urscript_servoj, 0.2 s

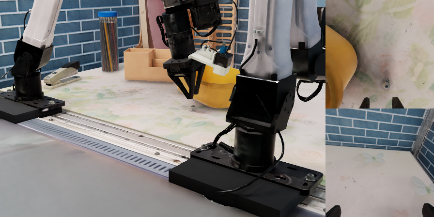R joints -2 88 13 65 4 -8, 367 -331 123, 98 -11 -19, -8 -99 15, 94. L joints -56 111 77 -43 -4 26, 230 -25 49, 17 -15 -97, -98 -14 -15, 23. Camera -539 -562 296, 74 60 -30, 63 -78 0
servoj([-0.0335, 1.5399, 0.2204, 1.1355, 0.0709, -0.1351]) # right
rq_move(0) # right
servoj([-0.9841, 1.9410, 1.3357, -0.7503, -0.0654, 0.4538]) # left
rq_move(192) # left

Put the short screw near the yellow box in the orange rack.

servoj([-0.9908, 1.9579, 1.3195, -0.7230, -0.0607, 0.4424]) # left
rq_move(188) # left
